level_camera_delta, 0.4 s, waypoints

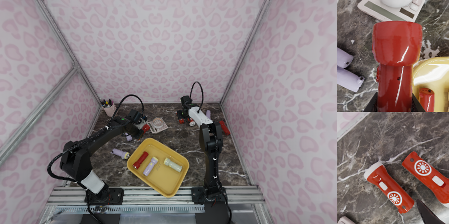R 120 806 621, -8 89 44, 98 0 18, 62. L -192 770 432, 17 95 26, 84 0 -55, 37. Camera 898, 0 77 63, 100 0 0

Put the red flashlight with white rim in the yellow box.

R490553519499495500501 L530510434499500500463
